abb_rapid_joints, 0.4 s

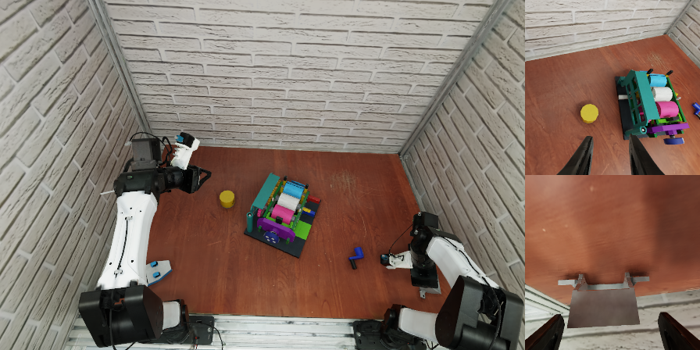R joints -19 74 39 -48 25 -99, 173 -441 69, -5 -44 -90, 98 -20 4, 86. L joints 9 77 77 -48 39 16, 357 254 300, 62 -54 -57, -49 -83 26, 34. Camera -111 93 905, 61 -2 -79, 2 -100 4
T_ROB_R: MoveAbsJ [-19.0,73.6,39.1,-48.4,25.2,-98.7], vmax, fine, tool0;
T_ROB_R: g_MoveTo 86.4;
T_ROB_L: MoveAbsJ [9.2,76.9,77.4,-47.7,38.9,16.1], vmax, fine, tool0;
T_ROB_L: g_MoveTo 33.6;

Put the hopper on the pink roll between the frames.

T_ROB_R: MoveAbsJ [-19.2,73.8,38.8,-49.3,25.7,-98.9], vmax, fine, tool0;
T_ROB_R: g_MoveTo 86.9;
T_ROB_L: MoveAbsJ [7.9,67.5,70.3,-53.7,29.7,24.9], vmax, fine, tool0;
T_ROB_L: g_MoveTo 34.7;
